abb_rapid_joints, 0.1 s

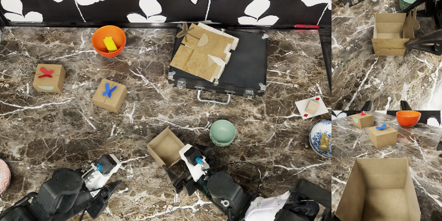R joints 54 95 14 63 11 4, 241 -22 76, 70 65 -30, 67 -74 -2, 92. L joints -42 34 30 -36 3 4, 165 139 152, 51 -56 -65, -74 -68 0, 29. Camera -1 -3 939, 40 2 -92, 1 -100 -2
T_ROB_R: MoveAbsJ [54.2,95.1,14.5,63.3,10.8,4.1], vmax, fine, tool0;
T_ROB_R: g_MoveTo 92.5;
T_ROB_L: MoveAbsJ [-42.4,33.9,29.8,-36.1,3.3,3.6], vmax, fine, tool0;
T_ROB_L: g_MoveTo 29.1;

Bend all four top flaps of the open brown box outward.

T_ROB_R: MoveAbsJ [54.9,81.4,16.8,36.7,11.1,5.2], vmax, fine, tool0;
T_ROB_R: g_MoveTo 92.4;
T_ROB_L: g_MoveTo 29.8;
